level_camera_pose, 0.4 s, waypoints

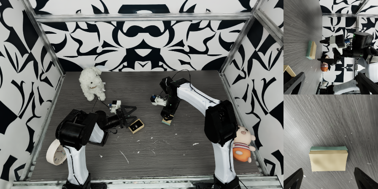R 162 813 489, -2 100 4, 43 -3 90, 90. L -31 765 454, 91 1 42, 1 -100 1, 90. Camera 876, 1 80 60, 100 -1 0
R541703372498600504543497590090 L492691364591501542501400501090

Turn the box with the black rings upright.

R541711371501600498544501590091 L492691364591502541501400502091
